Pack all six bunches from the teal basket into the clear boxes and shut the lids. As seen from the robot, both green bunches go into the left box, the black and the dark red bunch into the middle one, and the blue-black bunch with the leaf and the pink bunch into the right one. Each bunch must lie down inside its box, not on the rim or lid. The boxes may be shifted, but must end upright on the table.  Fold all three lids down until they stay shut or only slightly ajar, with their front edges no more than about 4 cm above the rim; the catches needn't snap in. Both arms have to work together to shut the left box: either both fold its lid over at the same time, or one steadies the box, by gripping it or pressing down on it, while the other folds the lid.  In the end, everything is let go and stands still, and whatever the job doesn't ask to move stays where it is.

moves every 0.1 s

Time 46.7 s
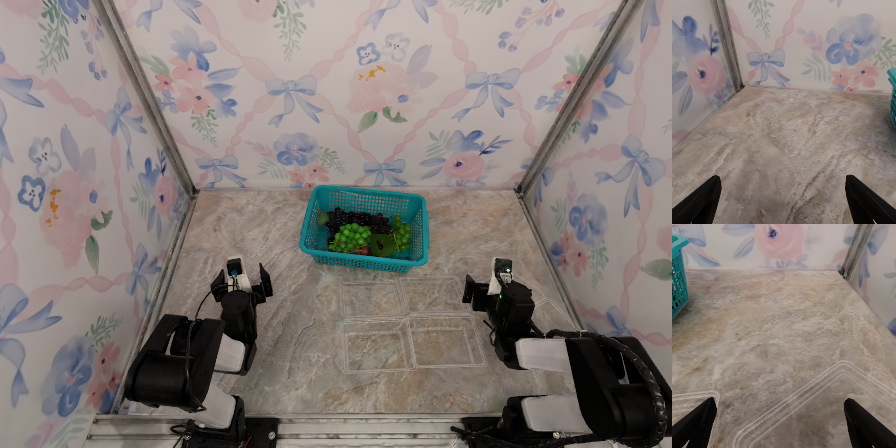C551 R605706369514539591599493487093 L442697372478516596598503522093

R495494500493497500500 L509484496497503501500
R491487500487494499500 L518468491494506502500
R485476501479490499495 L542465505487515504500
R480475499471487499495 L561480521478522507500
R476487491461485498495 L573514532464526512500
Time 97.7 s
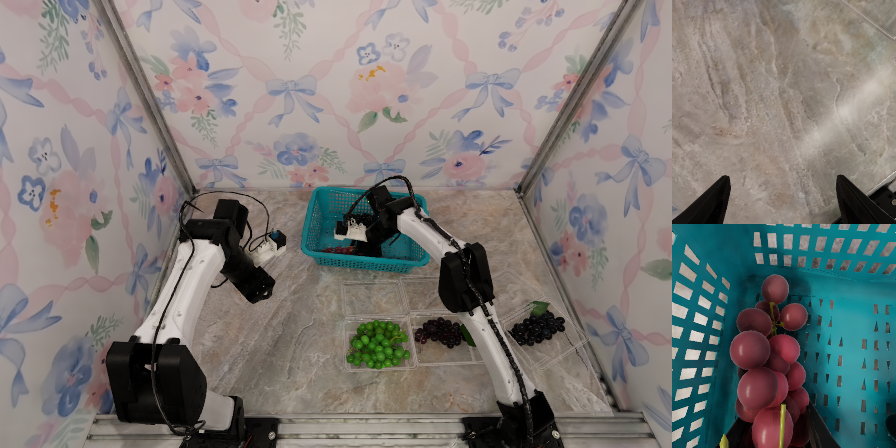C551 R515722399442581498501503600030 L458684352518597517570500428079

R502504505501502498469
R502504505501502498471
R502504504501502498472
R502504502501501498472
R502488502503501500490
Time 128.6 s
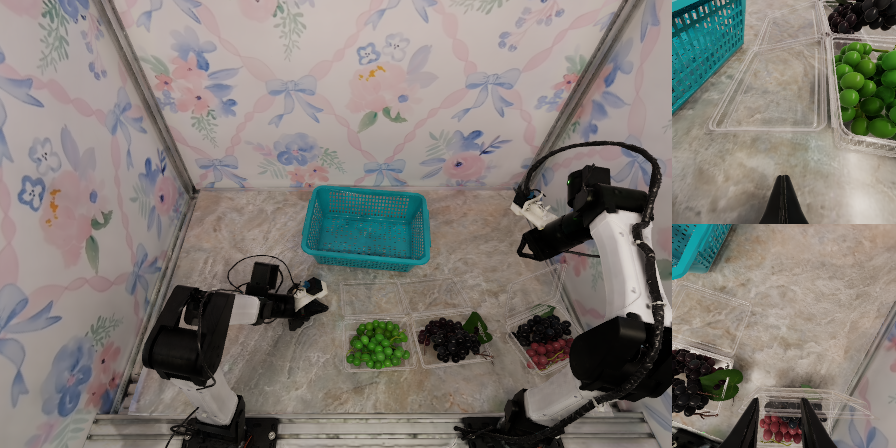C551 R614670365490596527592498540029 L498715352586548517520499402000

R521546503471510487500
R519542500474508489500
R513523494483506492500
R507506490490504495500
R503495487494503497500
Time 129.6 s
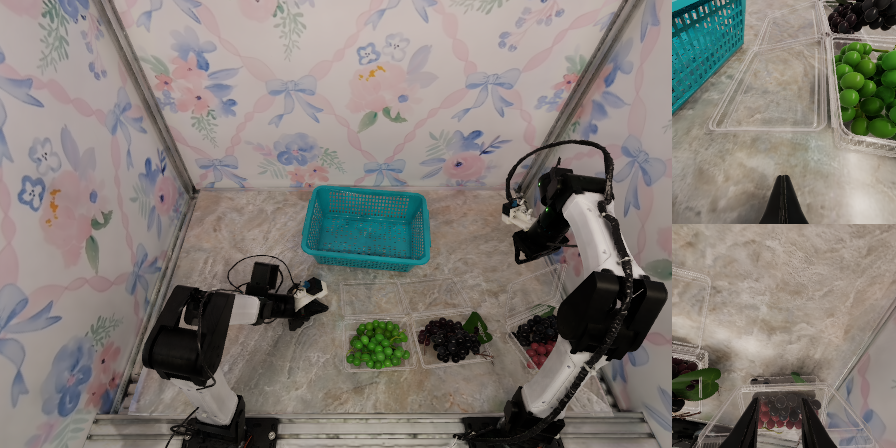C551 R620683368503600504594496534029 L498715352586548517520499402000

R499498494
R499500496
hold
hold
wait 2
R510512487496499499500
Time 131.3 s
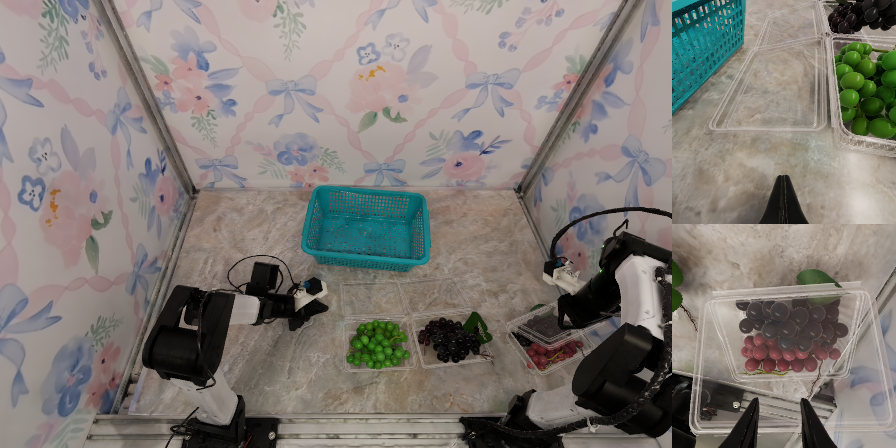C551 R634692328500600496596501530029 L498715352586548517520499402000

R512543481504494501500
R510537489504494500500
R509532493505495499500
R507528497506495499500
R506530498505496499500
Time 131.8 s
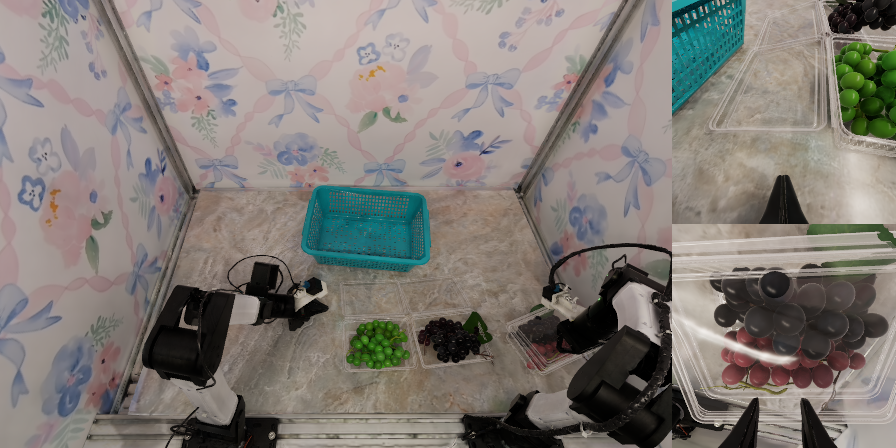C551 R637705321500600497595501532029 L498715352586548517520499402000

R504528500503497500500
R503524502503497500500
R501520501502498501500
R501519501
R499501505
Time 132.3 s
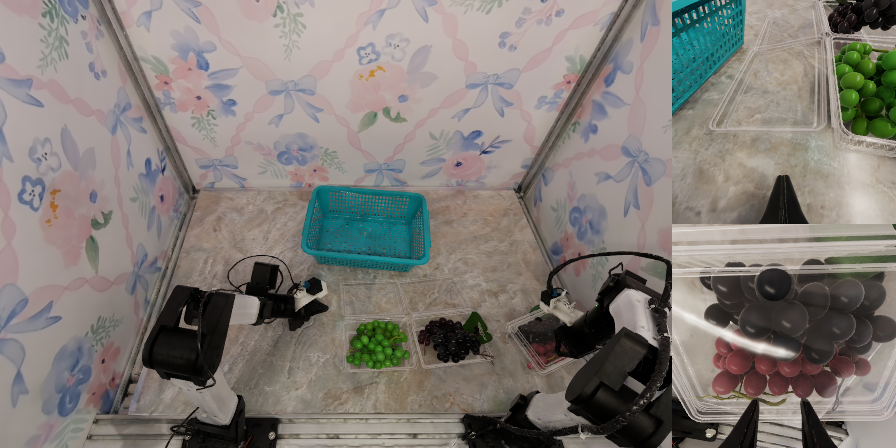C551 R637707321501600498594500533029 L498715352586548517520499402000

R497482509
R484470522500500502500
R471461533500503501500
R451476540497507503500
R440494541494512504500
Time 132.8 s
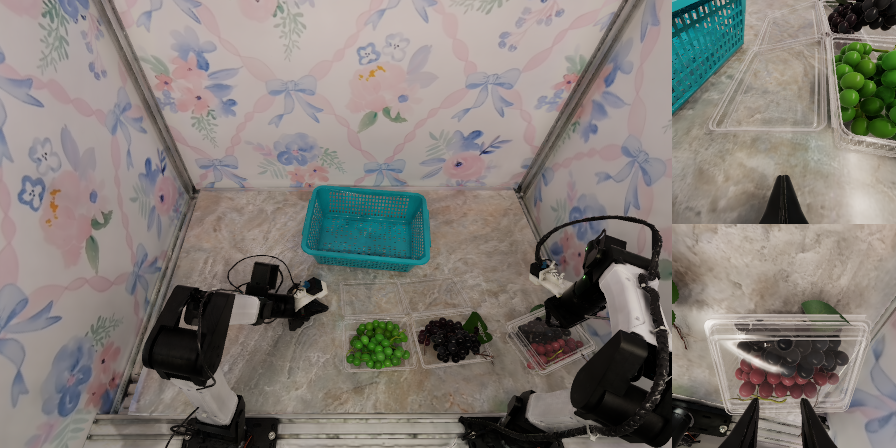C551 R628695336503600503593496537029 L498715352586548517520499402000

R436506542493516504500
R438507545494519502500
R442505549496520500500
R443504552497520500500
R446510551495519500505
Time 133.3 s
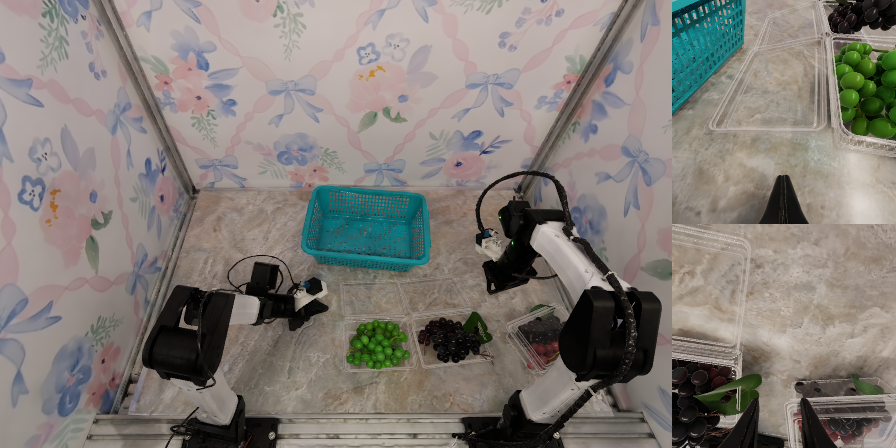C551 R604697355501600497596500529029 L498715352586548517520499402000

R449515549492518501505
R465529538483514504500
R479542527476511506500
R492545510475507507500
R498542497478504506500
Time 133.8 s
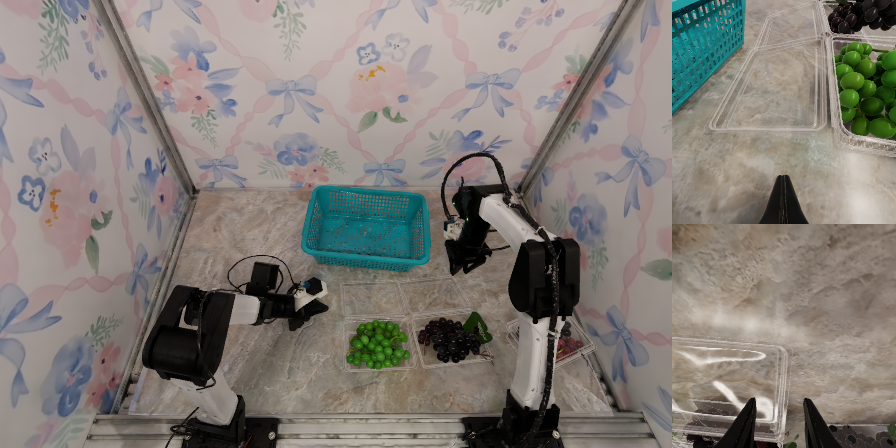C551 R588709375497598481598506516033 L498715352586548517520499402000

R500532488485503505500
R499527488492502504500
R499519491495501503500
R500515492496501503500
R500509496498501502466
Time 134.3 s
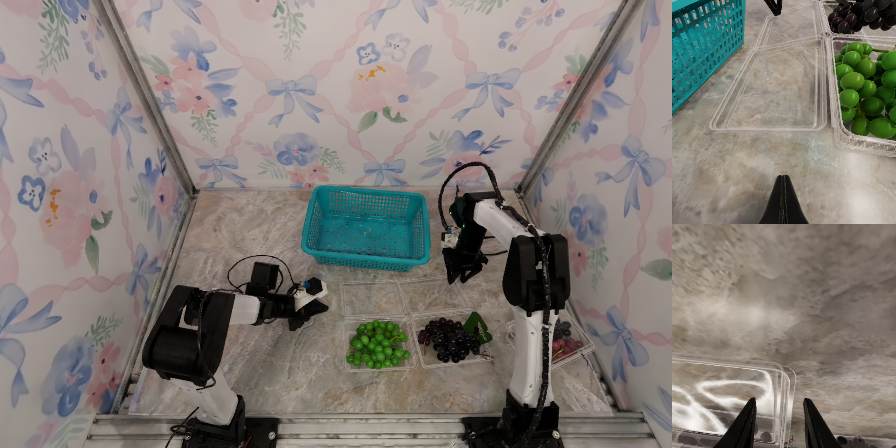C551 R588718373495596471599510514024 L498715352586548517520499402000

R500509496497501502466
R500508495497501502486
R501508495497501502500
R501508495497501502500
R501507495497500501500
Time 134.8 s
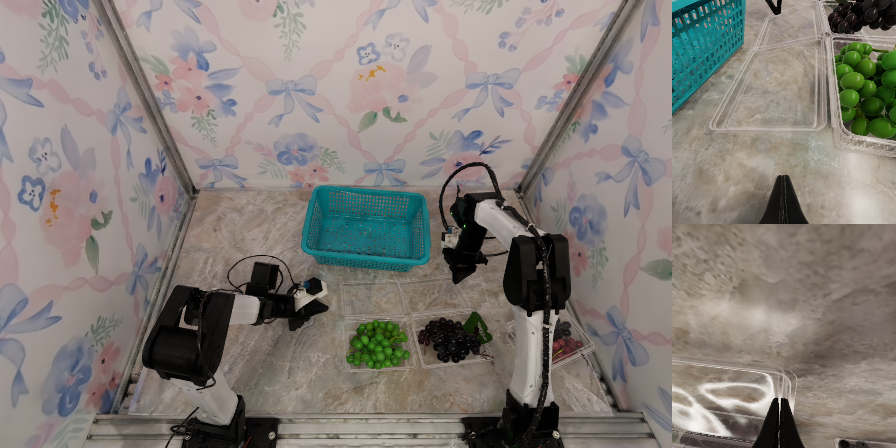C551 R588718373492595471599512512000 L498715352586548517520499402000

R501507495
R501506495
R501506495
R501506495
R501506495
R501506495
R501506495
R501506495
R501500495
R501493495
R503491495497499500534
R504489496497499500534
R506490497498499499522
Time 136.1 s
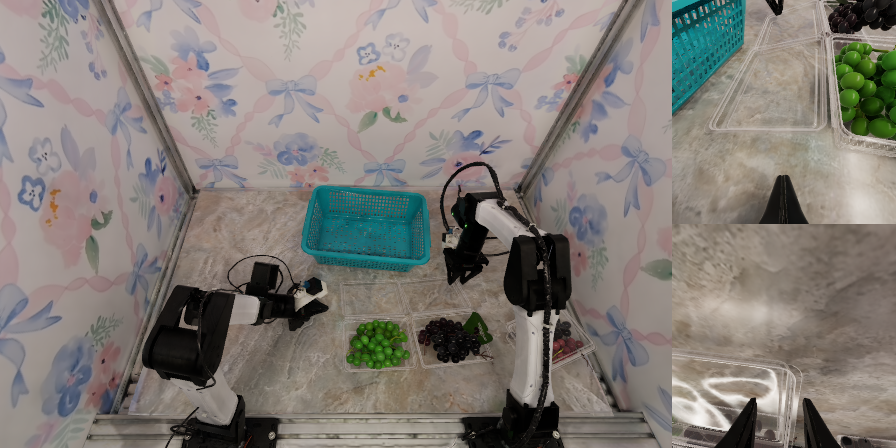C551 R588718372491595469599513511032 L498715352586548517520499402000

R507492500
R506497501
R505502501
R504508501
R503514501
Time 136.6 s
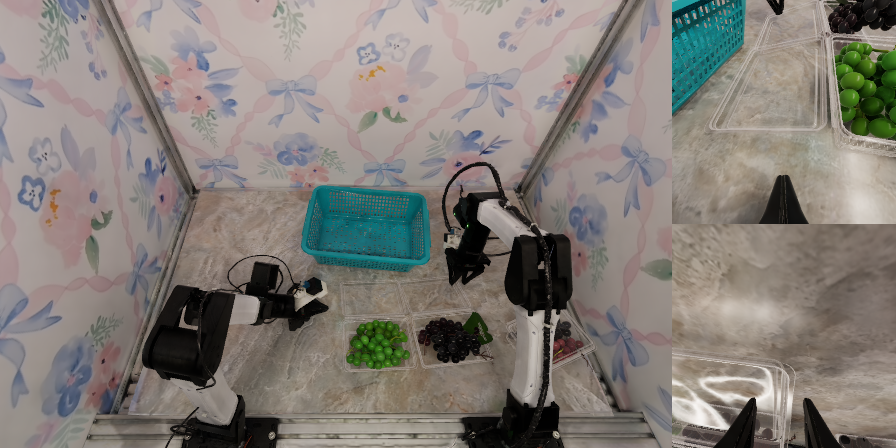C551 R589718372491595469599513511033 L498715352586548517520499402000

R503512501
R503507502
R503502503
R503499503
R503499502
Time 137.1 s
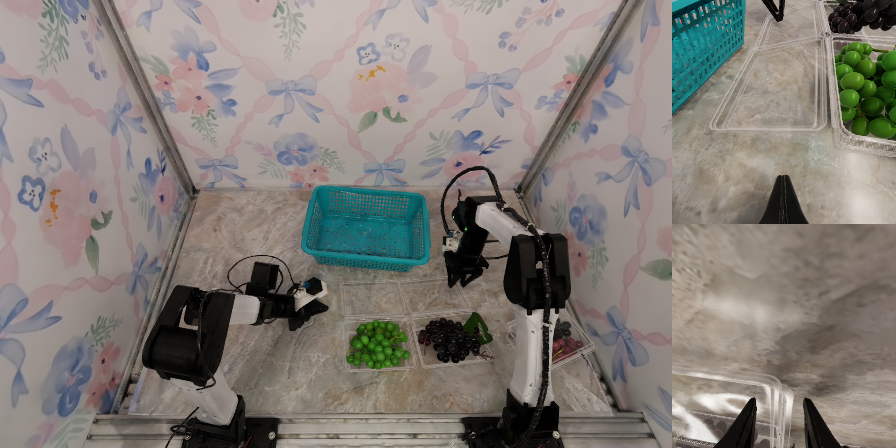C551 R589721371491594468599513511033 L498715352586548517520499402000

R503499501
R502499501
R501499501
hold
hold
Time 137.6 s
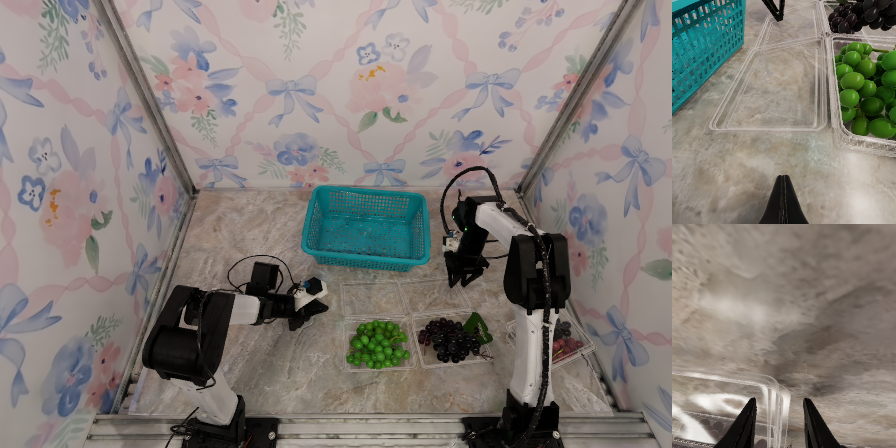C551 R590721372492595468598512512033 L498715352586548517520499402000

hold
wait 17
R500499501500500500467
R500499500500500500467
R500499500500500500487
R502501498
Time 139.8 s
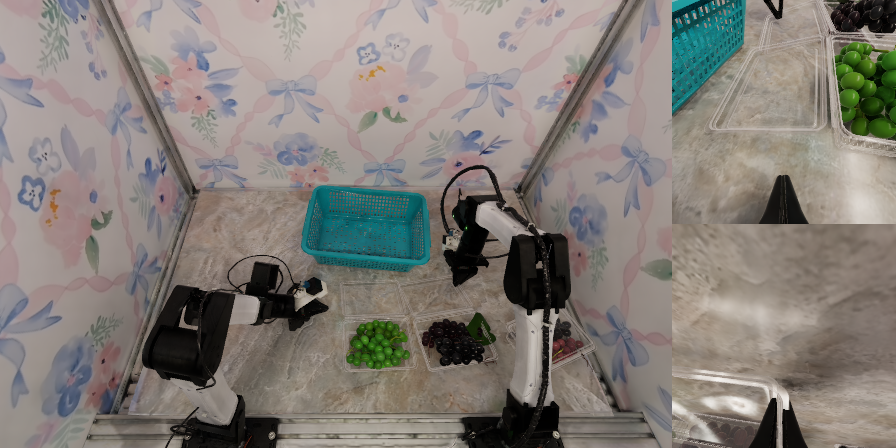C551 R589721372491595469598513512003 L498715352586548517520499402000

R502501498
R502501498
R502501498
R502501498
R502501498
R502501498
R502501498
R502501499
R501500499
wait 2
R501492501509500501498
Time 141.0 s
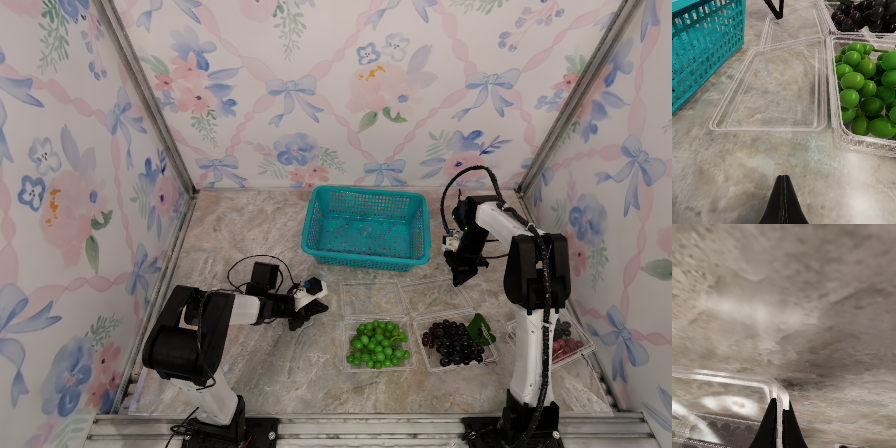C551 R589721371491595469598513512003 L498715352586548517520499402000

R501484502519500502498
R500473505530500504498
R498465515539500506498
R497460520546500508498
R496459520548499510498
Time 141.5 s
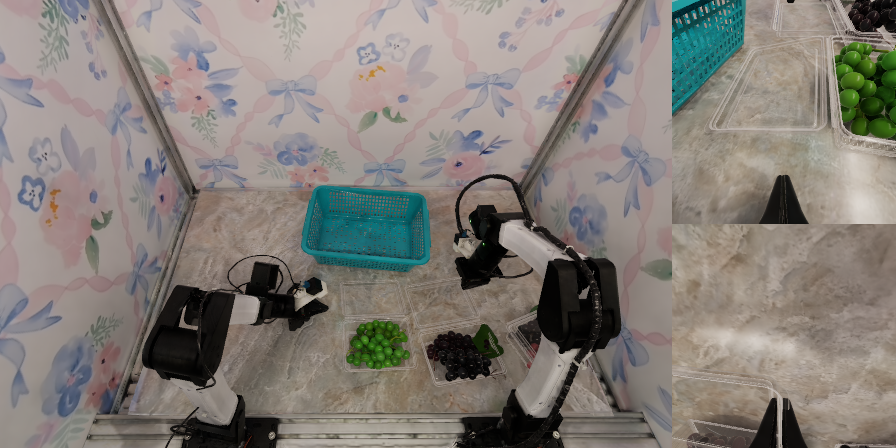C551 R591713366490599496598510515003 L498715352586548517520499402000

R495459518550498511498
R493458518551498511498
R493458516552497510498
R493458513551496509498
R494461510549496509498
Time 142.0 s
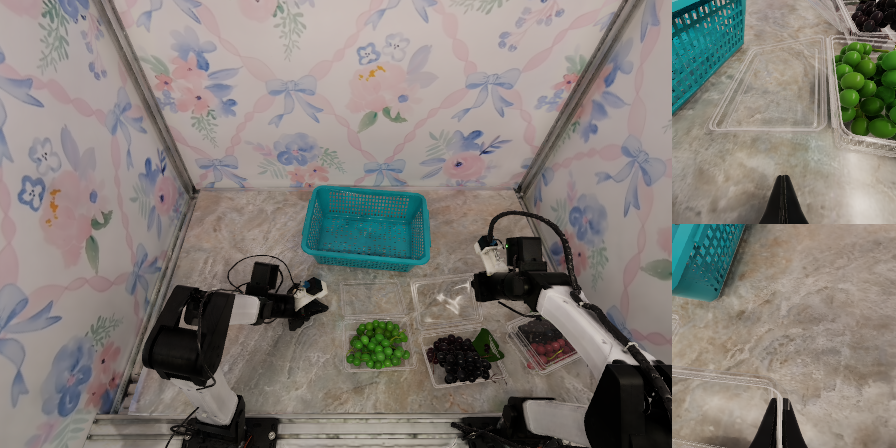C551 R592700361482585550598510519003 L498715352586548517520499402000

R494463505547495508498
R495466502543495507498
R495468498540495506498
R494470498535495505498
R494472497531495504498
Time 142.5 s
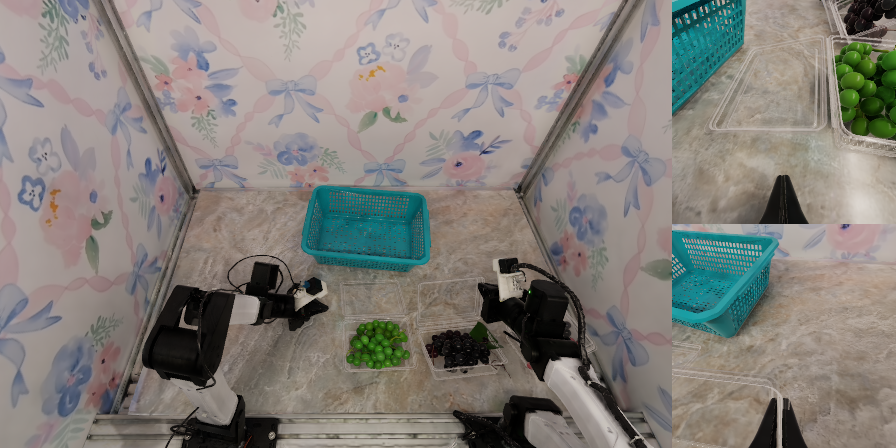C551 R594694356478550584597506522003 L498715352586548517520499402000

R493473499525494503498
R493473501521494503498
R493474505516494502498
R493476506513495502498
R493476506511495501498
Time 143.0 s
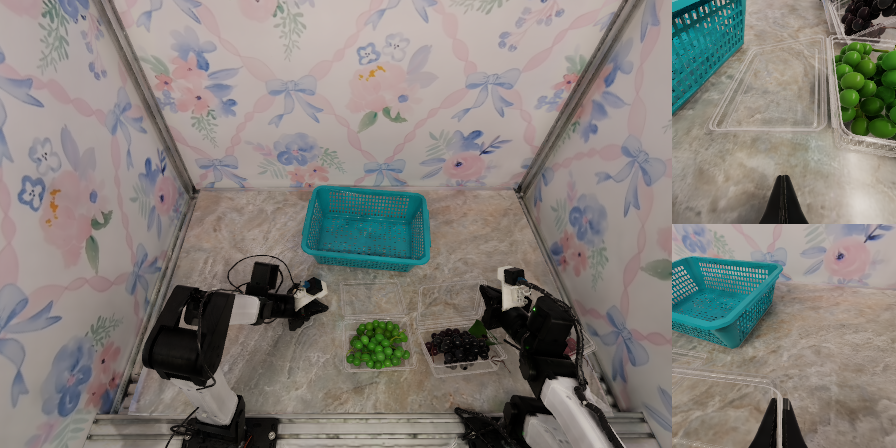C551 R594692354476536590597504524003 L498715352586548517520499402000

R494478506510496501498
R494479504510496501528
R495481503509496501528
R497481496505498500519
R497482491501499499500
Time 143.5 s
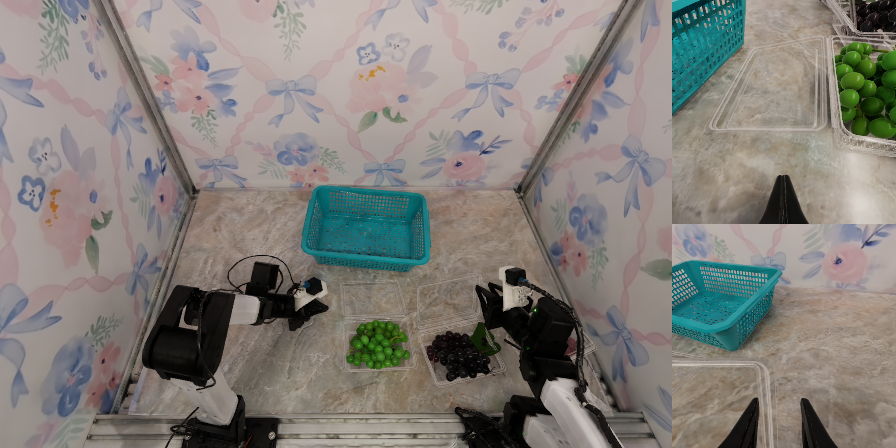C551 R594691354477534591597504524029 L498715352586548517520499402000

R497477484495502498500
R498474482489504496500
R498468483481505495500
R498471483473506495500
R498473488467505494500
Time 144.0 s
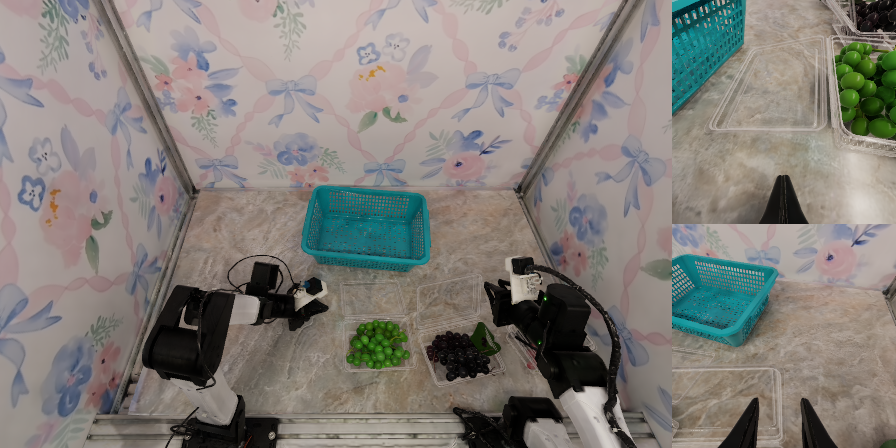C551 R593678349483545588598500519029 L498715352586548517520499402000

R497475492464504494500
R492483502462503495500
R486488509461503496500
R478496519462503497500
R475500524463503497500
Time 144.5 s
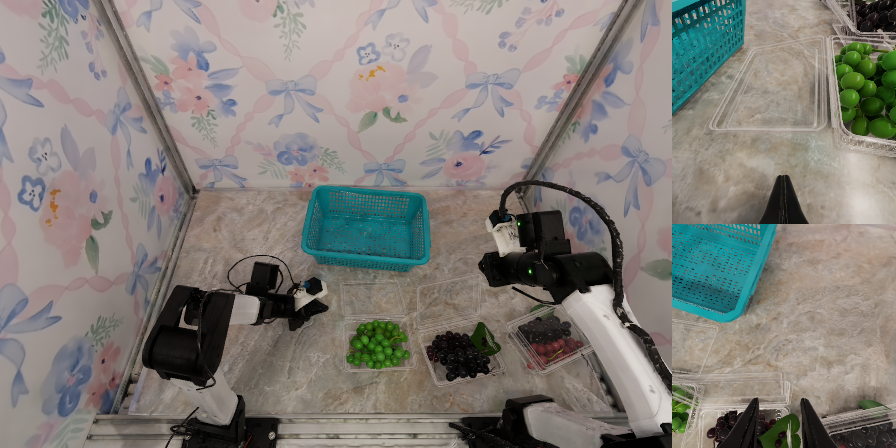C551 R588670357492585552598498518029 L498715352586548517520499402000

R473504525465504497500
R473501524468504497500
R470519515469504497500
R468539506468504498500
R471548494472503499500
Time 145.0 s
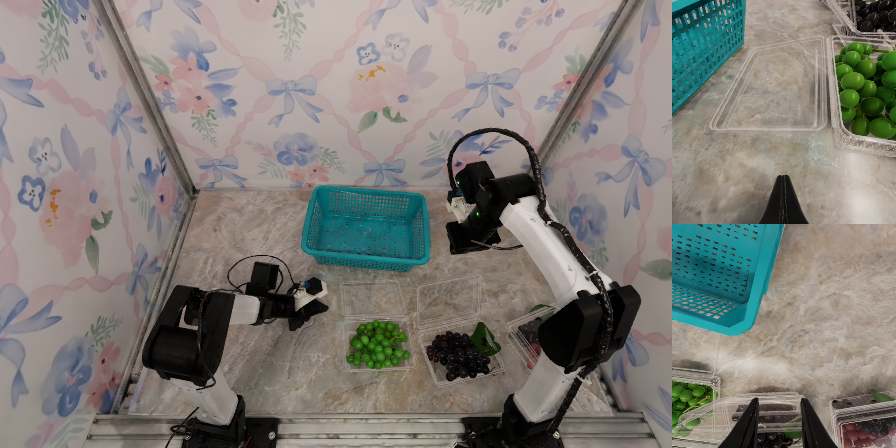C551 R577678370499599515598498518029 L498715352586548517520499402000

R475544493478503500500
R483526472484504501500
R489512453487504501500
R494497441491503502500
R497480441497503504500
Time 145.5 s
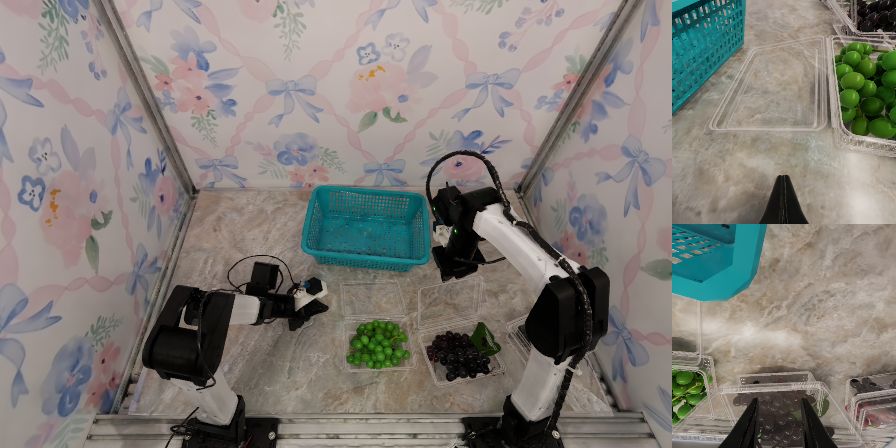C551 R574691360505600494598496518029 L498715352586548517520499402000

R499475444502503505500
R500482441501503504500
R501500440500503504500
R501512442501503504500
R500524448501504504500
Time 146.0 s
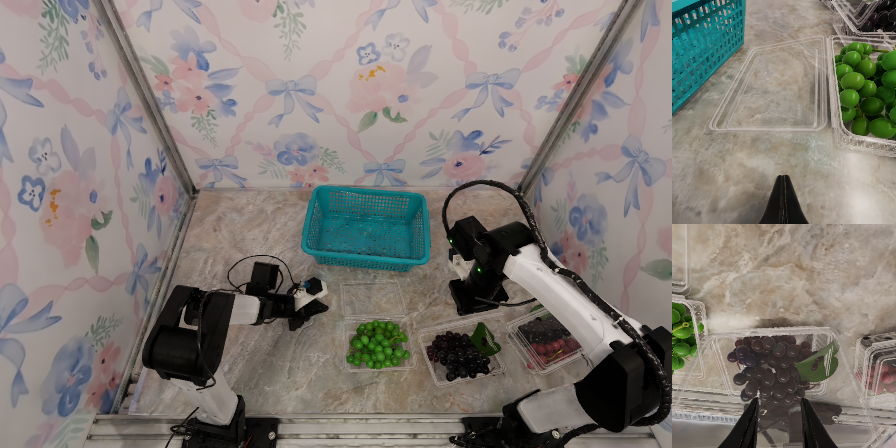C551 R578688333504600497598496518029 L498715352586548517520499402000

R498529457503504504500
R495535469502504505500
R493538477502504505500
R492532486502503505500
R490526490503503506500
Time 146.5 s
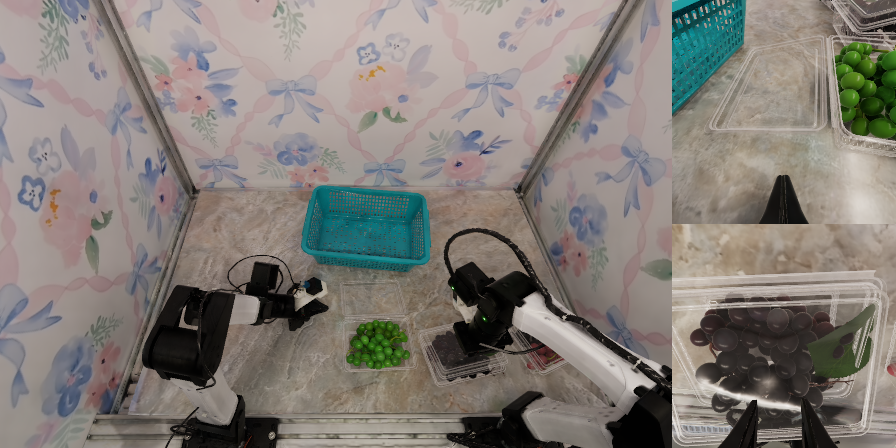C551 R581701319505600496598495518029 L498715352586548517520499402000

R489523496503503506500
R490525497502503506500
R490525498500503504500
R490523499499502504500
R490518500499502504500
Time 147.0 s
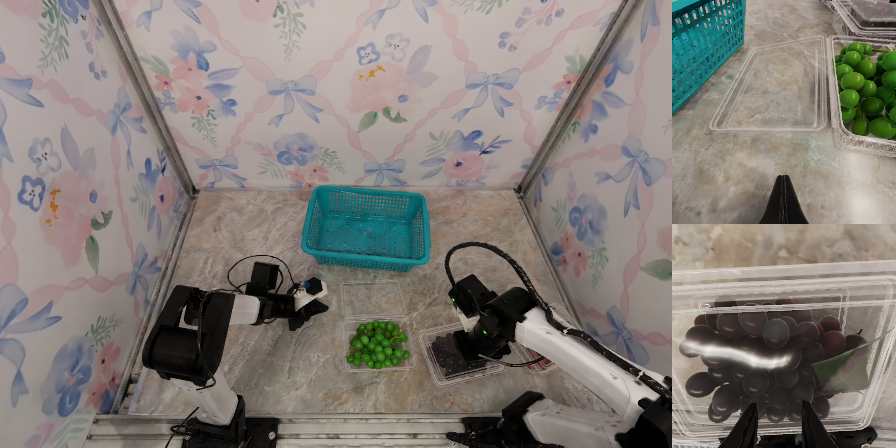C551 R581707317503600501599497516029 L498715352586548517520499402000

R490516500499502504500
R489500502499502504500
R487483505498501504500
R480470504500491505500
R473458504503482506500
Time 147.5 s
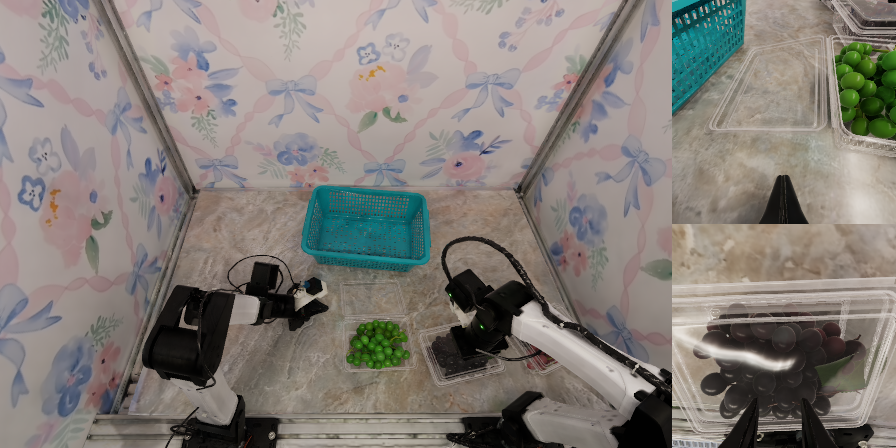C551 R578704319503600502598497520029 L498715352586548517520499402000

R467465494507464507500
R465479486509452507500
R464490481510443506500
R463494483511439506500
R461496486512437507500
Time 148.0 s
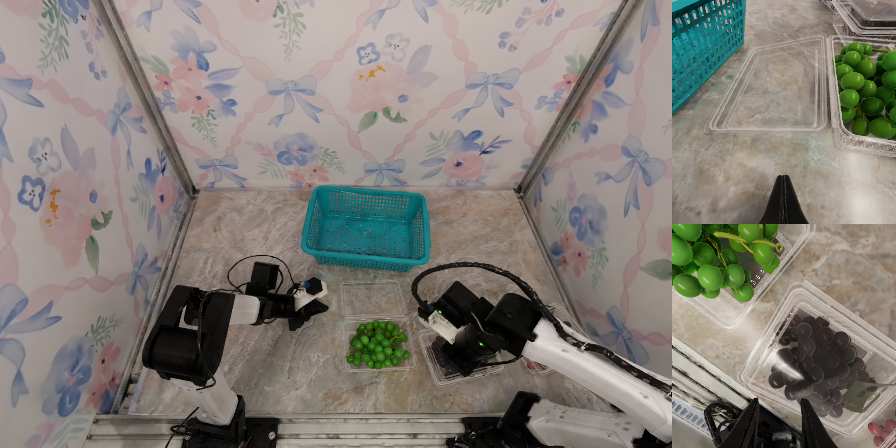C551 R566697314491599513566496575029 L498715352586548517520499402000

R458496488514436508500
R458495489513439509500
R459494490513442509500
R464494491510453509500
R468494491507461508500
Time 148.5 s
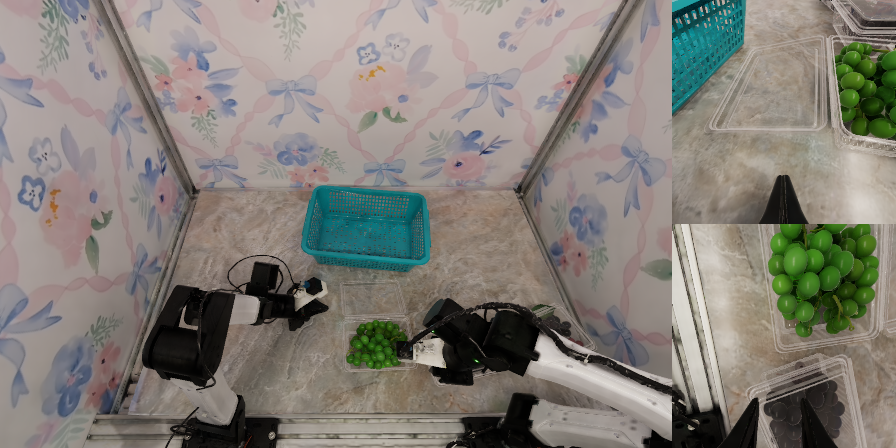C551 R555697311477596517504484599029 L498715352586548517520499402000

R476494493504474508500
R482495494501484507500
R486496494499491506500
R488496494498494505500
R489496494497496505500
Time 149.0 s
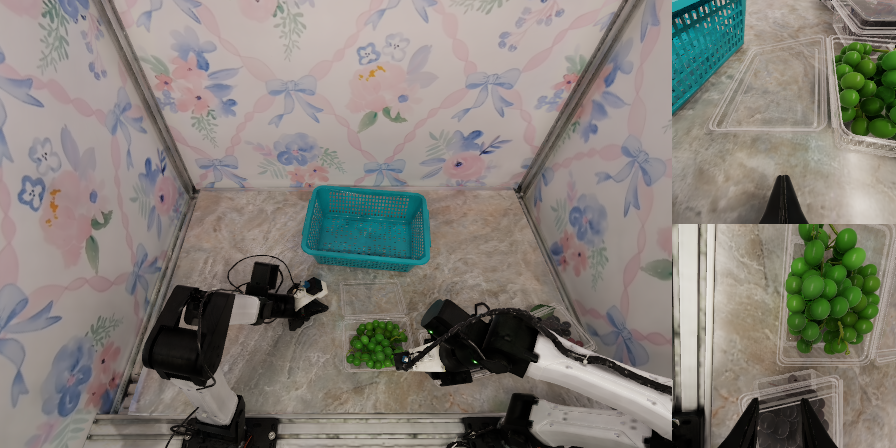C551 R552696311473595516489480597029 L498715352586548517520499402000

R489496494497497505500
R491497495498498505500
R493497497498498503500
R496498499
R498498500
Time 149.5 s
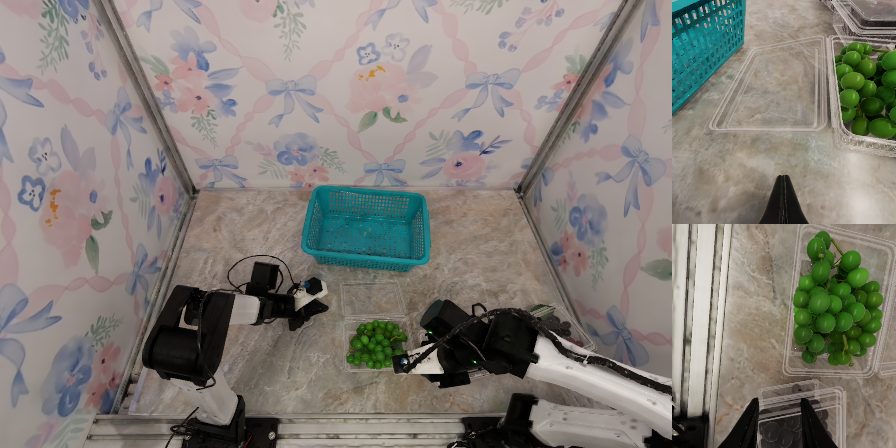C551 R550696309468594513486482597029 L498715352586548517520499402000

hold
R500498501
R500498502
R500498502
R500498501
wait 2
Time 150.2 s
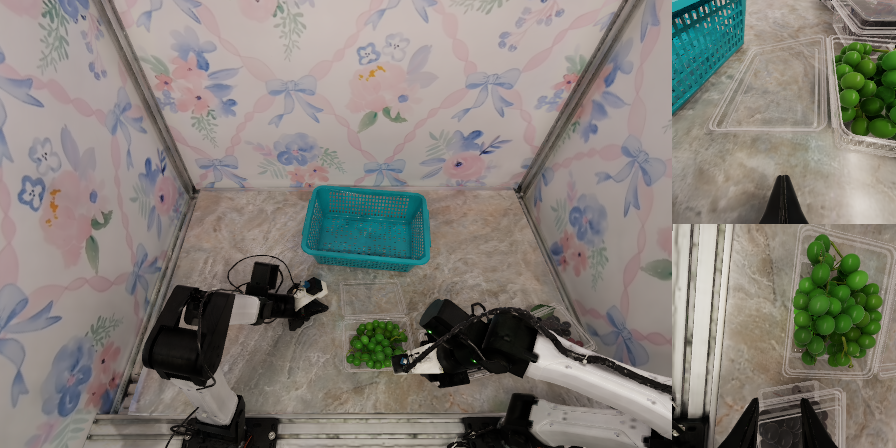C551 R550696309468594512486482597029 L498715352586548517520499402000

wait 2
R496512505
R490524510
R487534512501499500500
R488540512
R491536509
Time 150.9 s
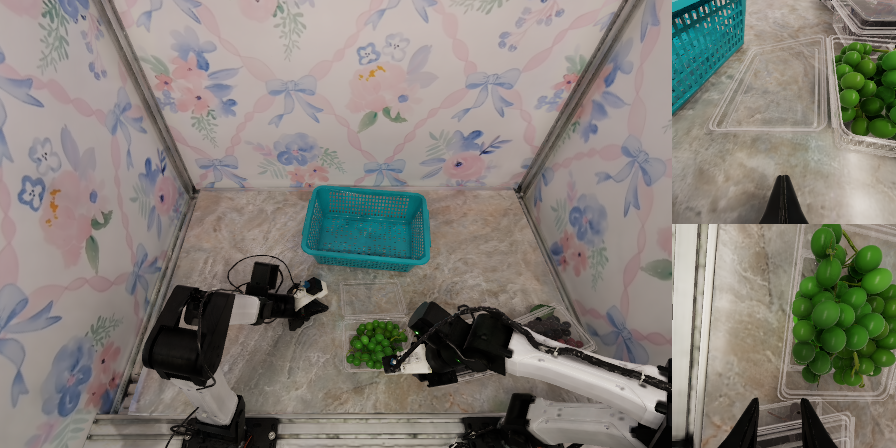C551 R547705311470595511485484597029 L498715352586548517520499402000

R493531507502499503500
R495529504501499503500
R497530503
R498522501
R499513500
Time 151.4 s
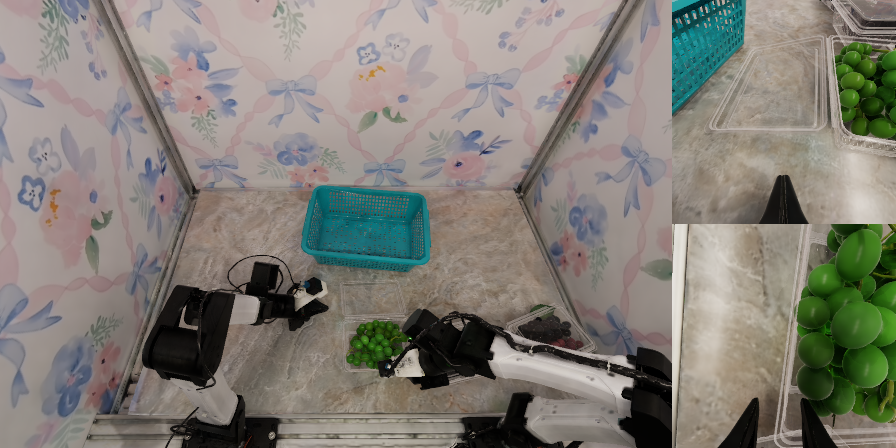C551 R546714313469594512484482597029 L498715352586548517520499402000

R499506500
R500505499
R502506498499500500470
R503507497499500500470
R503506498499500499488
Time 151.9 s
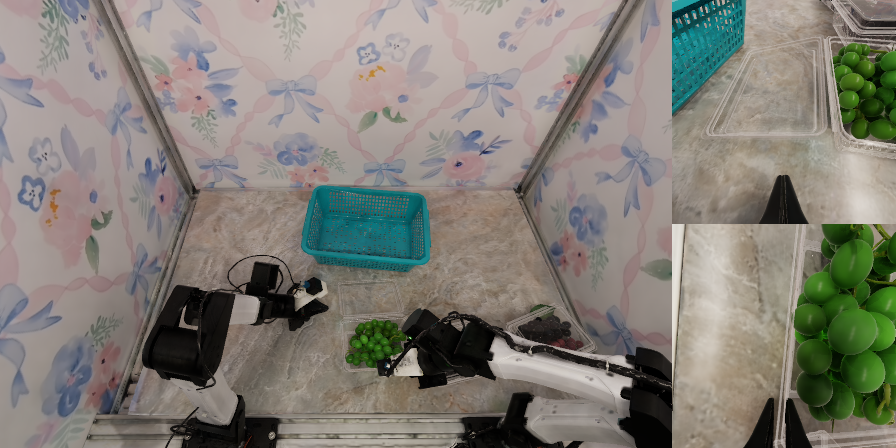C551 R544714313467593513485481597007 L498715352586548517520499402000

R504506497499500499494
R503505498499500499494
R503505498499500499494
R504504490
R504503484
R505503485
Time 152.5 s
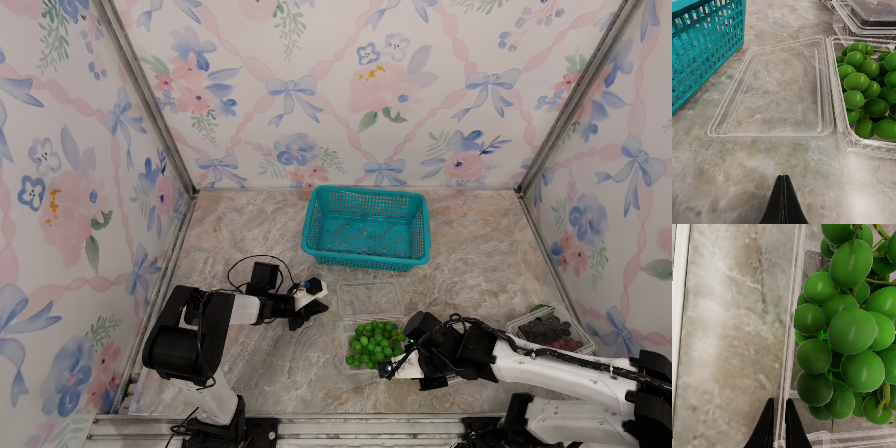C551 R544714312466593514484480597007 L498715352586548517520499402000

R505504488498501498494
R506504494498502497494
R506504495498502497494
R506504495499502497494
R506504495498502497494
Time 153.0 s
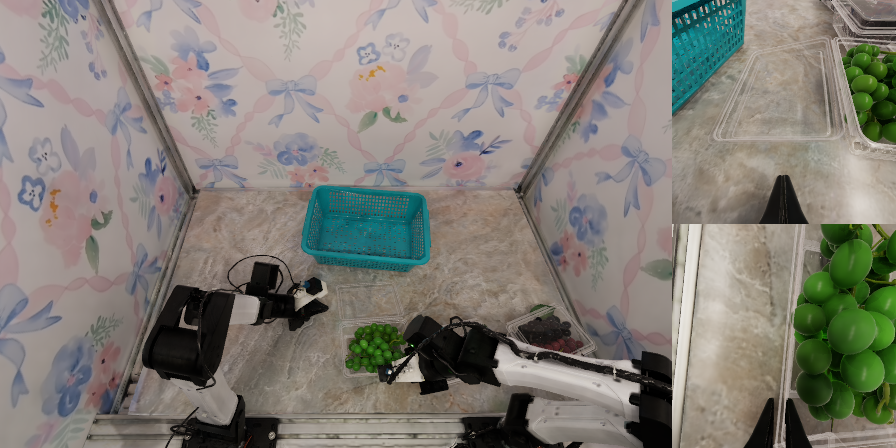C551 R544714311465593514484480597007 L498715352586548517520499402000

R506504496498502497494
R506503496498501497494
R505503496499501497494
R505503496
R504503497
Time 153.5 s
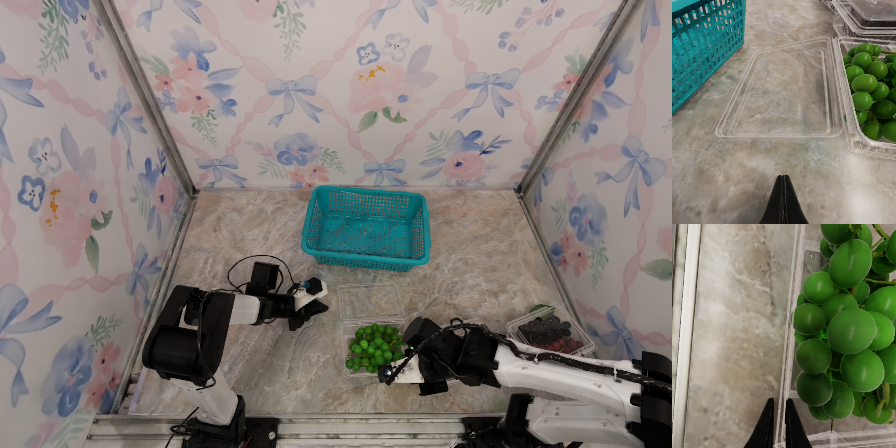C551 R544714310466593514485480597007 L498715352586548517520499402000

R504503498
R504503499
R503502499
R503502499
R503502499
R503502499
R503502499
R503502499
R503502499
R503502499 L503507497500498499500
R503502499 L507514495500497498500
R503502499 L509521492500496498500
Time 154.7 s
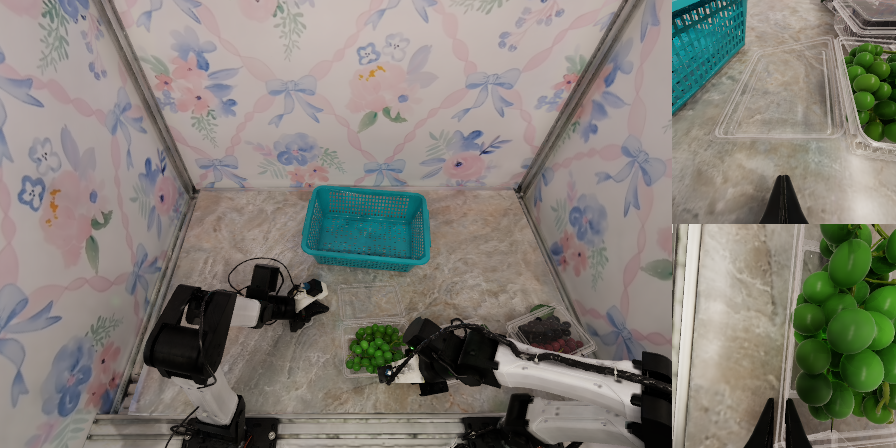C551 R544714310466593514486480597007 L499717351587546518521499402000

R502502499 L510523491500495498500
R502502499 L517514497502496498500
R502502499 L523505502503496498500
R502502499 L527501505503497499500
R502502499 L526501504501496500500
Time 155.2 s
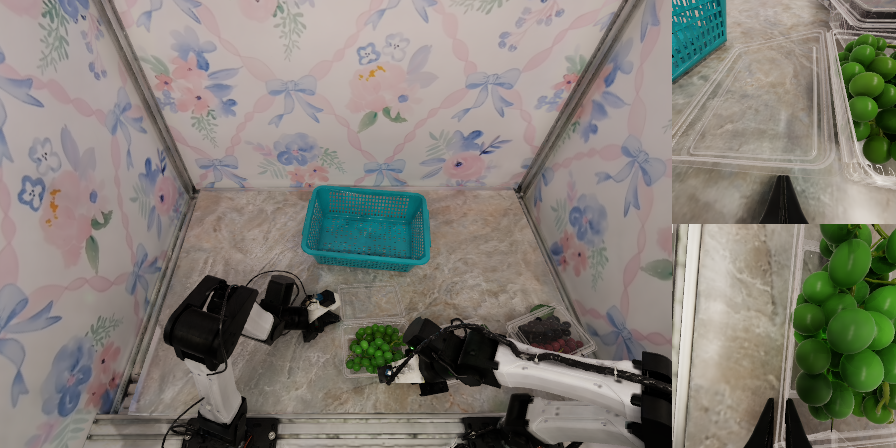C551 R544714310466593514486480597007 L508722347588545518520499402000

R502502499 L521500507501495500500
R502502499 L517500509500495501500
R503502499 L510495519501495501500
R502502499 L507490525501496501500
R501502499 L507476529
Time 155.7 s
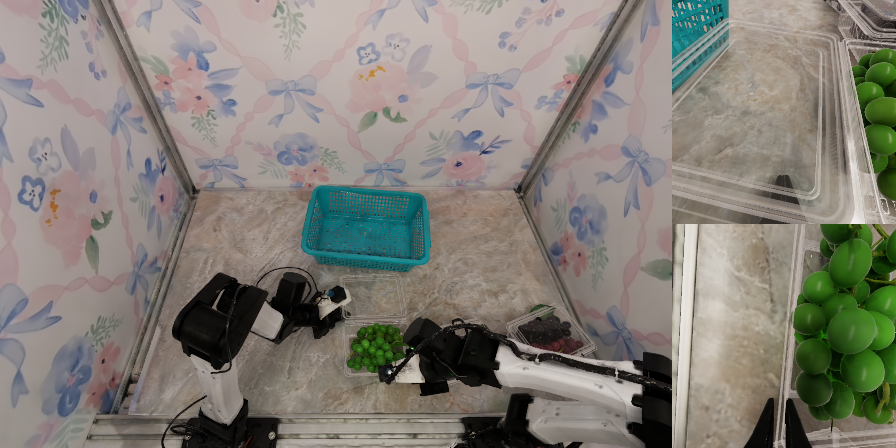C551 R545714310467593514487480597007 L513721350587546520523499403000

R501502499 L507464530
R500502499 L508450521
R500502499 L508439512501500501500
R500502499499497500494 L509438494499500503500
R499502499500496500494 L511438481498501504500
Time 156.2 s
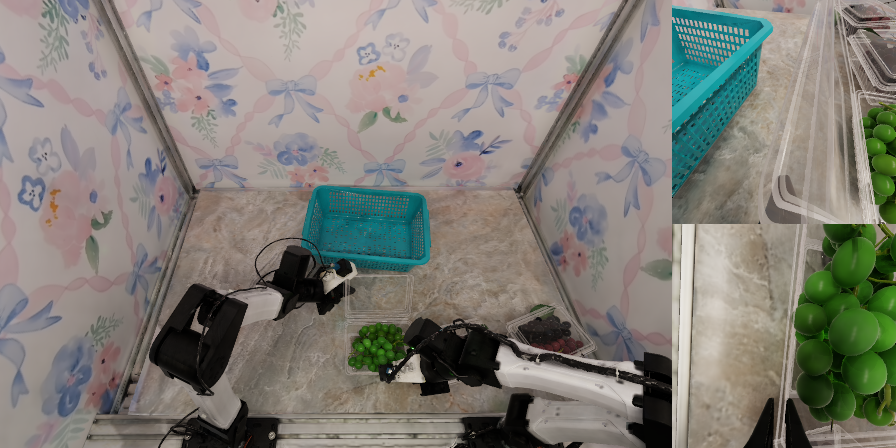C551 R545715310468594515488481597007 L516701358586546523524502403000

R498502498500496500494 L512451463496501506500
R498502498500496500494 L509467455494499508500
R498502499 L504485453493497510500
R498502499 L502493455493496510500
R498502499 L498501464495495509500
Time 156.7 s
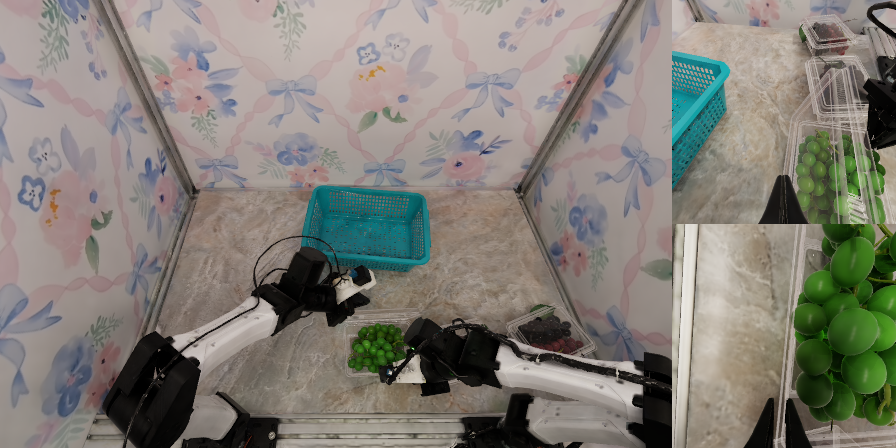C551 R546715310468594514487480597007 L522686342584551518520502402000

R498502499 L496509471495494508500
R498501499499498501522 L493513481496494506500
R498501499499498501522 L493512488497495504500
R498489497499498501517 L494508493499495503500
R492471499501499504500 L496504494500496501500
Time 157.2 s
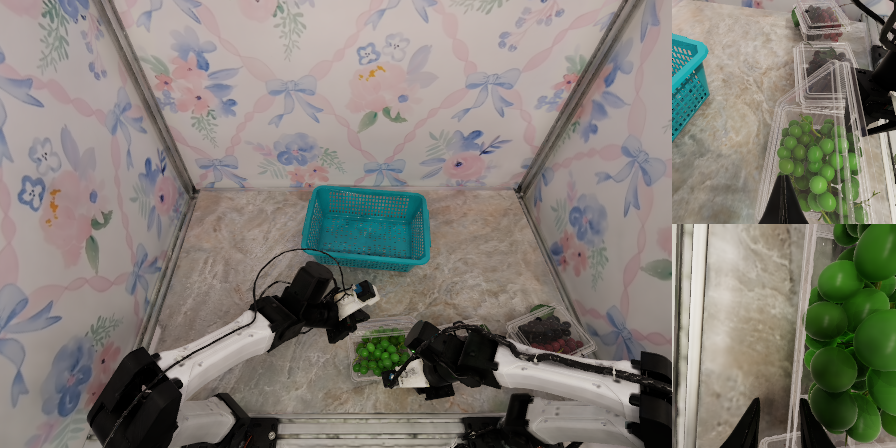C551 R549717307474596510484486598027 L522689333580557518522499402000

R497453501503499505500 L497503492500497502500
R501439503504500508500 L497504490500498502500
R519440507505504508500 L498506486500498505500
R536450510504508507500 L498510482499498507500
R553462516501517502500 L499514478498497513500
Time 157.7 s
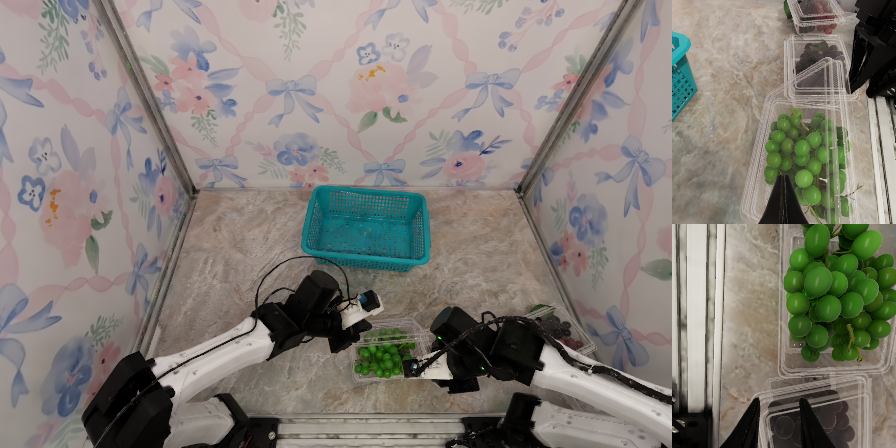C551 R560701308472595513493485599027 L523691327578561516521499402000

R559467519499522499500 L498517478496496518500
R558468524497527501500 L498520479495496524500
R556470526496529503500 L499520484496495527500
R547472527497526505500 L499525488495495530500
R539474529498521506500 L496531489494494534500
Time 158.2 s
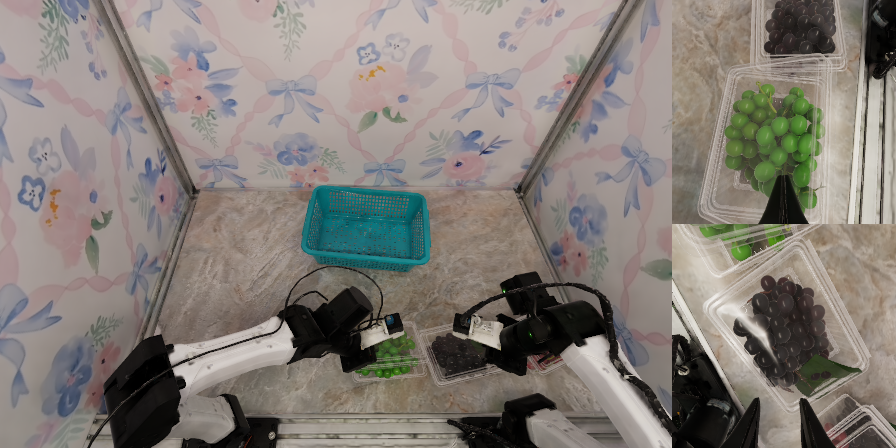C551 R586694316481597513540496592027 L527698317557581510519499402000

R526478529499514507500 L494532492494494535500
R519480529500509507500 L493531494494495535500
R508483523505503505500 L491530496495495534500
R502484518508499503500 L488532496495496533500
R498485514510498502500 L483532495495497529500
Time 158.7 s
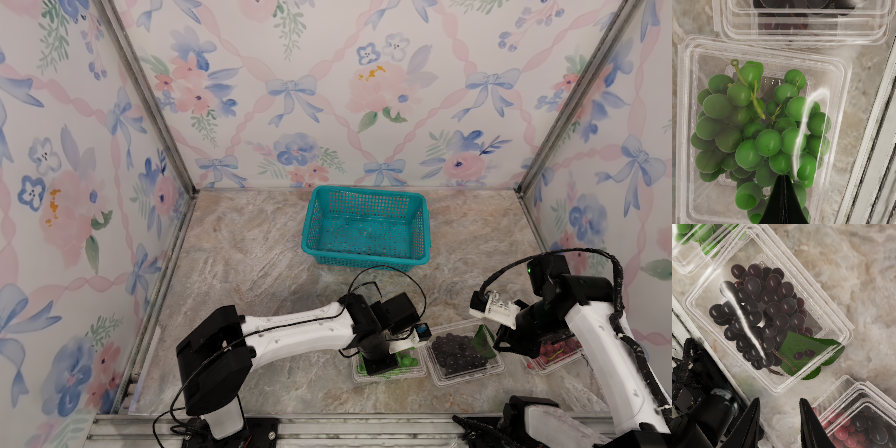C551 R593692320478597505551507585027 L531706316526597505522499402000

R498485515510498502500 L480531495496498525500
R499486516510499501500 L479525496497498519500
R500486517510499501500 L479525495498498515500
R500488515509500500500 L478508495498499513500
R500493511507500500500 L478492495498499512500
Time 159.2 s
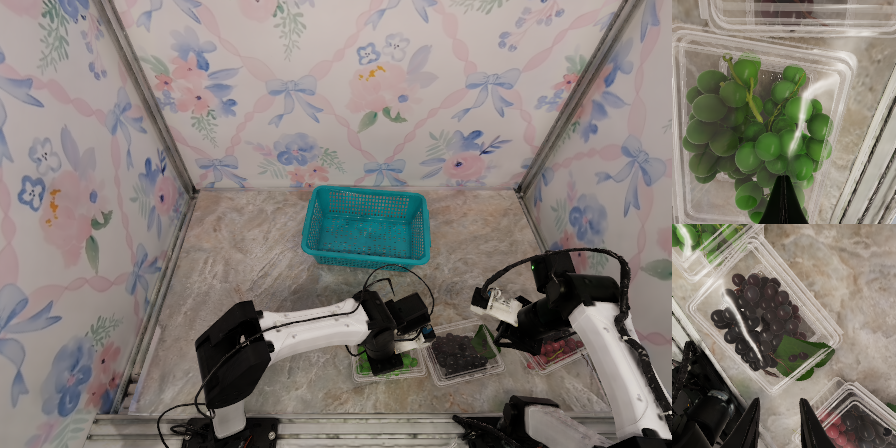C551 R593689322476597510550504586027 L531707316517598503522499403000

R500497507504500500500 L466479498500499504500
R500499505 L458467503503499494500
R500500503 L445464508507499481500
L439465512509499473500
L450475511509501473500
